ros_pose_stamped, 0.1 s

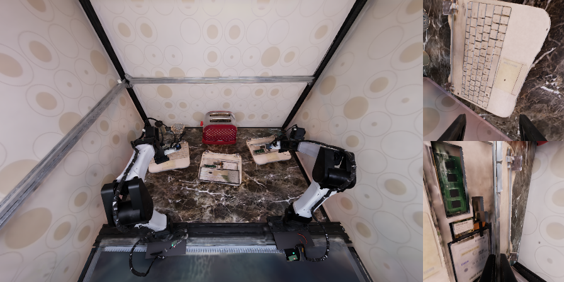R 460 -373 94, 67 22 -71, 71 8 70, 4. L 365 347 156, 39 4 -92, -87 -31 -38, 60. Camera -74 93 799, 64 -4 -77, -6 -100 0
right_pose: {position: {x: 0.4604, y: -0.3733, z: 0.0936}, orientation: {x: 0.595, y: 0.708, z: 0.325, w: 0.198}}
right_gripper: {position: 0.0035}
left_pose: {position: {x: 0.3647, y: 0.3466, z: 0.1564}, orientation: {x: -0.794, y: 0.574, z: -0.148, w: 0.133}}
left_gripper: {position: 0.0597}

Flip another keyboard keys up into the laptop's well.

right_pose: {position: {x: 0.4537, y: -0.3607, z: 0.0966}, orientation: {x: 0.593, y: 0.709, z: 0.334, w: 0.185}}
right_gripper: {position: 0.0000}
left_pose: {position: {x: 0.3645, y: 0.3467, z: 0.1567}, orientation: {x: -0.794, y: 0.574, z: -0.148, w: 0.134}}
left_gripper: {position: 0.0602}
